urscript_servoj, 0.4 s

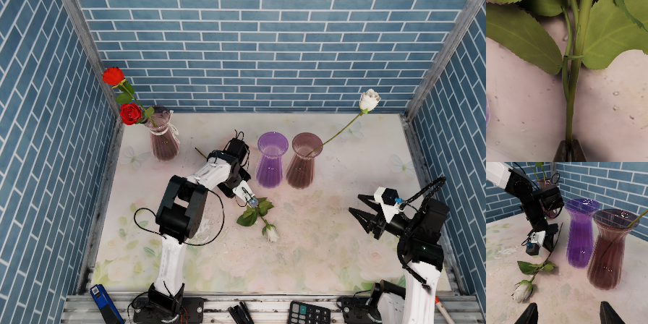R joints -22 39 34 -26 -70 -30, 225 -227 250, 62 76 -18, 77 -63 -1, 46. L joints -24 120 86 -42 7 115, 400 102 21, 17 -21 -96, -61 75 -26, 3. Camera -224 94 1158, 54 0 -84, 0 -100 0
servoj([-0.3834, 0.6851, 0.5866, -0.4532, -1.2237, -0.5154]) # right
rq_move(128) # right
servoj([-0.4247, 2.1028, 1.5010, -0.7251, 0.1224, 2.0073]) # left
rq_move(246) # left

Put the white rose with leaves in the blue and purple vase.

rq_move(127) # right
servoj([-0.4163, 1.9670, 1.5976, -0.8637, 0.1995, 1.9276]) # left
rq_move(255) # left
